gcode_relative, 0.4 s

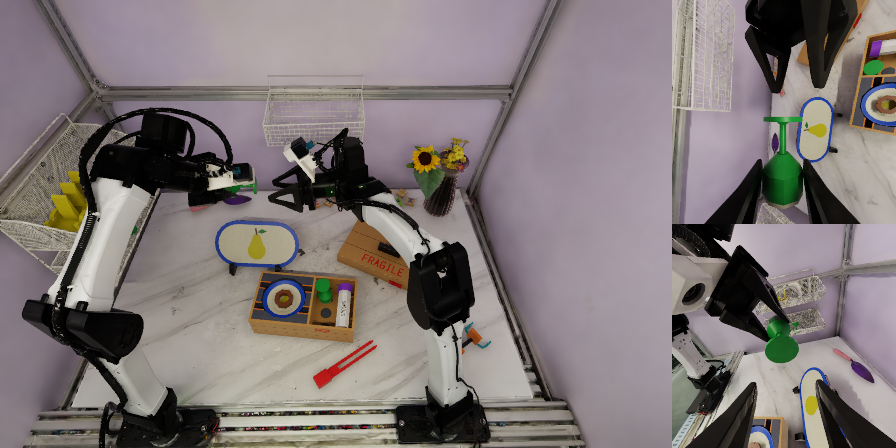R 421 62 337, 0 99 -12, 98 -2 -19, 59. L 411 157 361, 53 -44 -73, -82 -5 -57, 38. Camera -125 -61 881, 63 -2 -77, -2 -100 0

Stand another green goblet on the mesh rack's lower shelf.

T1 G91 G1 X-32.8 Y-45.1 Z-68.3 A-21.9 B3.0 C-15.7 S55.2
T2 G91 G1 X6.0 Y71.9 Z-13.7 A26.7 B-0.6 C5.3 S27.8
